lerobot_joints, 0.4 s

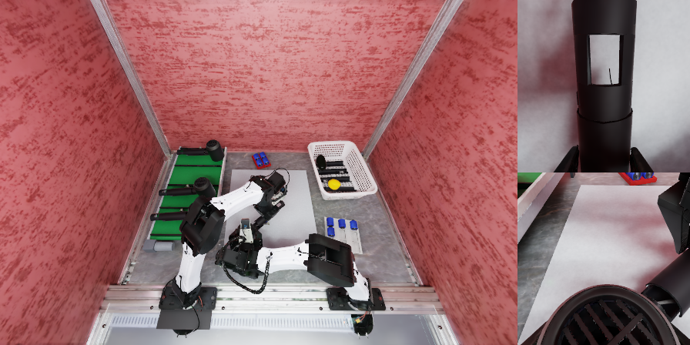R joints 79 122 76 -18 60 60, 231 103 71, 89 5 -44, 6 -100 0, 73. L joints -42 117 93 -56 2 5, 310 13 71, 10 -14 -99, -74 -67 2, 35. Camera -119 57 893, 63 0 -78, 0 -100 1
{"right_j1.pos": 78.8, "right_j2.pos": 121.6, "right_j3.pos": 76.3, "right_j4.pos": -18.3, "right_j5.pos": 59.7, "right_j6.pos": 60.1, "right_grip.pos": 81, "left_j1.pos": -42.0, "left_j2.pos": 116.7, "left_j3.pos": 92.5, "left_j4.pos": -56.2, "left_j5.pos": 2.1, "left_j6.pos": 5.0, "left_grip.pos": 38}

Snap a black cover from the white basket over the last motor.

{"right_j1.pos": 78.8, "right_j2.pos": 121.6, "right_j3.pos": 76.4, "right_j4.pos": -18.3, "right_j5.pos": 59.9, "right_j6.pos": 60.1, "right_grip.pos": 36, "left_j1.pos": -41.7, "left_j2.pos": 119.4, "left_j3.pos": 92.6, "left_j4.pos": -55.7, "left_j5.pos": 2.4, "left_j6.pos": 5.1, "left_grip.pos": 0}
